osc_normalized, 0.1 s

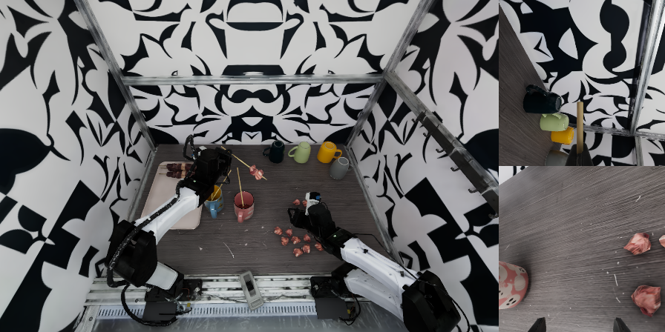R 264 -168 98, 73 33 -60, 2 -88 -47, 52. L 443 104 280, 91 -33 -25, 20 -18 96, 3. Camera -128 41 909, 62 -2 -78, -2 -100 1

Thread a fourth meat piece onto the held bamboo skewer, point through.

[0.017, -0.023, -0.046, -0.090, 0.073, 0.029, -0.12, 0.000, 0.000, 0.000, 0.000, 0.000, 0.000, 1.00]
